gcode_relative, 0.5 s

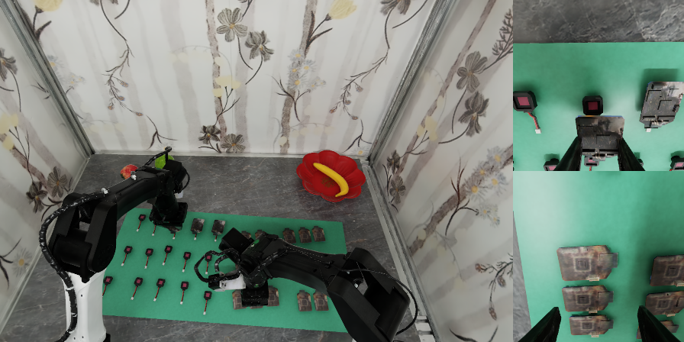R 203 -51 47, 4 5 -100, 99 11 5, 70. L 394 205 47, 3 -4 -100, -3 -100 4, 33. Camera -99 -41 874, 67 -1 -74, 3 -100 4

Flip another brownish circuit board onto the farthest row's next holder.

T1 G91 G1 X0.2 Y-0.2 Z0.2 A-0.1 B0.1 C-0.2 S69.5
T2 G91 G1 X1.0 Y0.0 Z0.4 A-0.1 B-0.1 C0.1 S22.3
